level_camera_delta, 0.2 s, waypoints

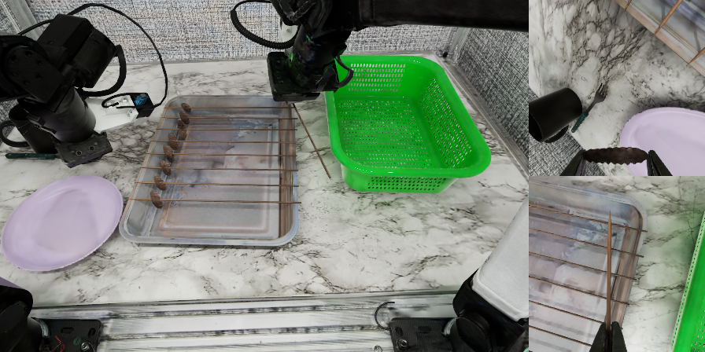R 38 340 484, -18 86 47, 98 9 20, 1. L -306 375 411, -28 84 47, 44 54 -71, 45. Camera 500, -2 75 66, 100 2 0

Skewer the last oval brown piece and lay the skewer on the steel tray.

R454498491501468509499 L511494523519525504499
